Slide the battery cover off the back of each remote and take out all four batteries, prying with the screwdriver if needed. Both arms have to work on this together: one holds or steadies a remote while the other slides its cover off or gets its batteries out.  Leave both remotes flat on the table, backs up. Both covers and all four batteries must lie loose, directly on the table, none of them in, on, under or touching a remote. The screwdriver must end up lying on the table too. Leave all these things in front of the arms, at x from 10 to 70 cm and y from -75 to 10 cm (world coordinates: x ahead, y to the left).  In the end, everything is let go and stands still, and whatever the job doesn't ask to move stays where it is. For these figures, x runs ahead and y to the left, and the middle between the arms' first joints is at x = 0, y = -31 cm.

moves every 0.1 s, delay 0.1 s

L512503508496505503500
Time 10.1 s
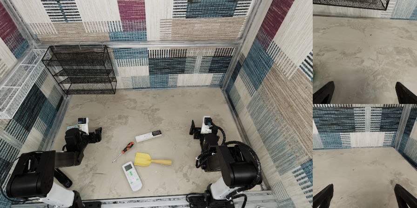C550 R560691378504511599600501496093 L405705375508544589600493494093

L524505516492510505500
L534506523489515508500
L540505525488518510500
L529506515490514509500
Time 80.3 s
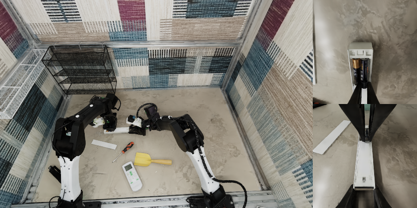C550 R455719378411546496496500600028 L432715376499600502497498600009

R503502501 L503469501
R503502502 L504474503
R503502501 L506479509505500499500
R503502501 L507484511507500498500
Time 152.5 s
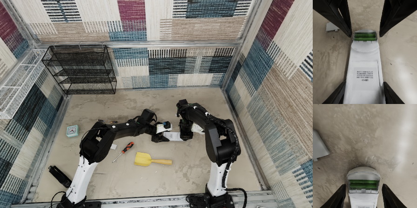C550 R538716366502600501495501400055 L518718369584555496494502400054

R501506501499500500495
R501505500498500500495 L499502499
R501505500498500499494 L499502499
R501506500 L499502499
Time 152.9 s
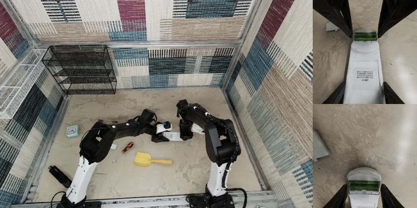C550 R538716367502600501495502400050 L518718369584555496494502400054

R501505500
R501505500
R501503500 L499502499
L499502499
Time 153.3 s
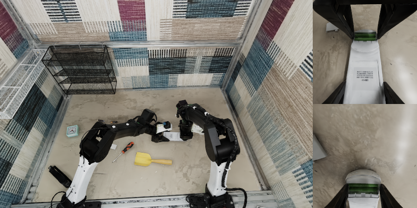C550 R538717366503600500495500400047 L518718369584555496494502400054

R500501501 L499502499
R501502500 L499502499
R501504499 L499502499
R501505498 L499502499
R501505498
R501505498 L499502499
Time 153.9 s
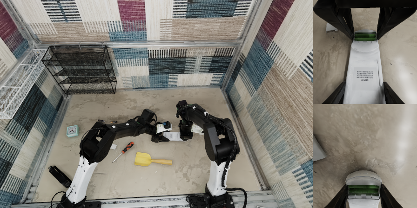C550 R538718367503600500495500400047 L518718369584555496494502400054

R501504497500500500495 L499502499
R501504497500500500495
R501504497500500500490
R501504496499500500490
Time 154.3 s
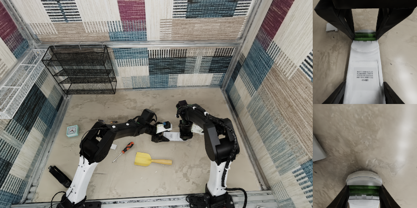C550 R538718367503600500495501400044 L518718369584555496494503400054

R501504495499500500490
R501504495499500500495
R501504496499500500495
R501503496502500500495 L499502499
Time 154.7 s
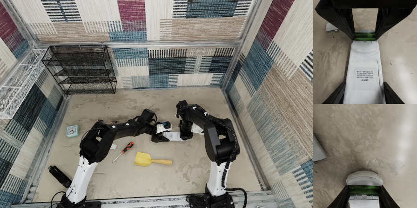C550 R538718367503600501495501400043 L518718369584555496494503400054

R501503495505500500505
R501502494509500499500
R501502496511500498500 L499502499
R501501496511500498500 L499502499
